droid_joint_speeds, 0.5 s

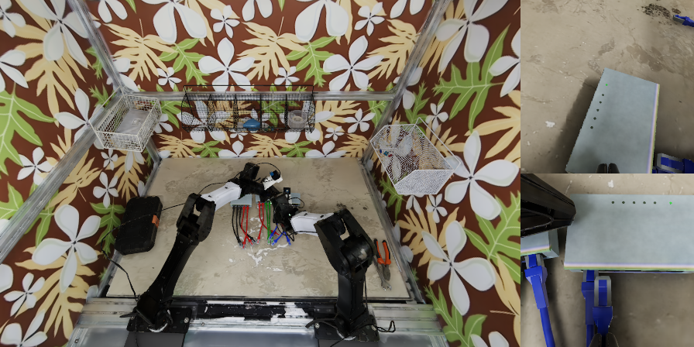R joints 30 111 58 -1 22 26, 414 -124 27, 65 -3 -76, -4 -100 0, 6. L joints -28 152 121 -12 44 24, 500 -97 45, 10 -86 -50, -97 -20 15, 0. Camera -97 -48 886, 65 4 -76, 4 -100 -2

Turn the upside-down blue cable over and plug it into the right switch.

[0.00, 0.00, 0.00, 0.01, 0.00, -0.01, 1.00, 0.00, 0.00, 0.00, 0.00, 0.00, 0.00, 1.00]
